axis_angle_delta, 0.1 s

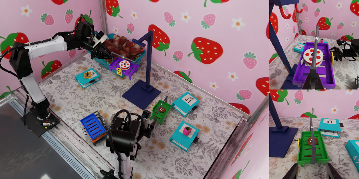R 331 -199 88, 97 9 -22, 9 -100 0, 48. L 370 98 323, 24 -94 -23, -97 -25 0, 8. Camera -173 -534 1025, 49 43 -76, 65 -76 -1

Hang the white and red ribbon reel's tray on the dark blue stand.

right position: 0.0 0.0 0.0; rotation: 0.01 0.75 -0.67 0.2; gripper: 4.9
left position: 1.6 -2.3 3.7; rotation: -0.09 0.02 -1.00 6.6; gripper: 0.0
